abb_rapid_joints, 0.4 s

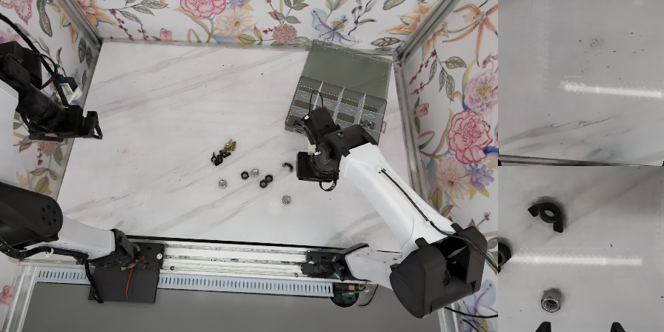R joints 24 85 63 -63 -2 24, 237 -190 105, 3 7 -100, -1 -100 -7, 38. L joints 19 98 96 -89 0 14, 280 403 198, -1 0 -100, 10 -100 0, 95. Camera 30 -35 792, 31 1 -95, 5 -100 0
T_ROB_R: MoveAbsJ [23.9,85.0,62.7,-63.5,-2.3,24.2], vmax, fine, tool0;
T_ROB_R: g_MoveTo 38.1;
T_ROB_L: MoveAbsJ [19.4,97.8,96.5,-89.4,-0.1,13.8], vmax, fine, tool0;
T_ROB_L: g_MoveTo 94.6;

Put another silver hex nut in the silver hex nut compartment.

T_ROB_R: MoveAbsJ [40.2,83.9,55.9,-60.8,0.3,38.1], vmax, fine, tool0;
T_ROB_R: g_MoveTo 39.3;
